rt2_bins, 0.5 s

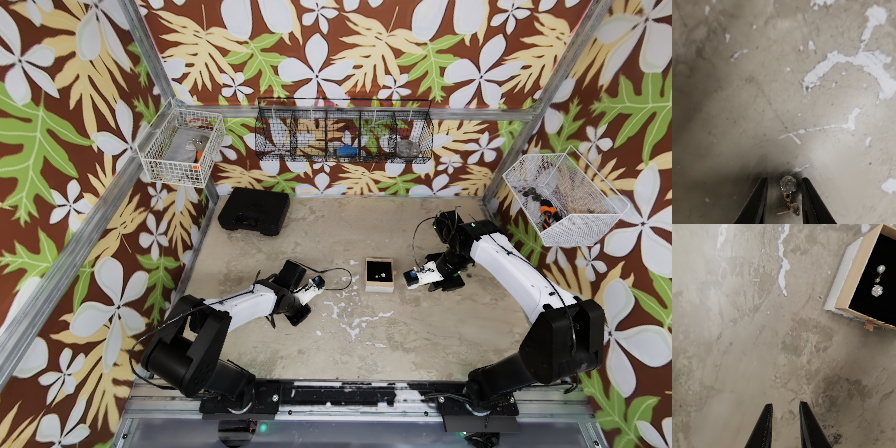R 257 -205 152, -1 18 -98, 96 27 4, 21. L 236 164 16, 20 -25 -95, -77 -64 1, 26. Camera -116 60 885, 63 0 -78, 1 -100 0

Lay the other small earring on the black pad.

0 128 128 128 128 128 128 202 128 128 126 128 128 128 184
